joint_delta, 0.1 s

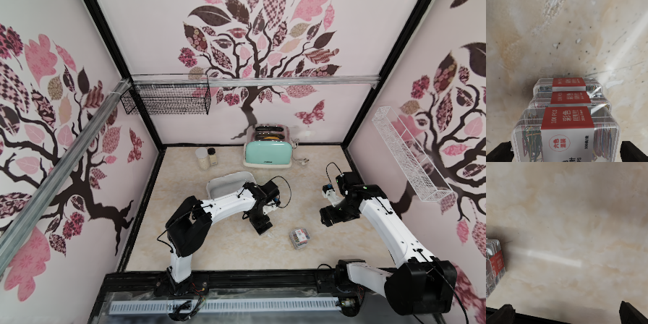R joints 1 67 54 -70 -2 -13, 201 -294 133, 13 3 -99, 25 -97 0, 85. L joints -51 108 81 -58 4 6, 216 7 72, 1 -9 -100, -86 -51 4, 84. Camera -128 62 886, 65 0 -76, -2 -100 -1

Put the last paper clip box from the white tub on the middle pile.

R500500500500500500501 L500515504496512500501
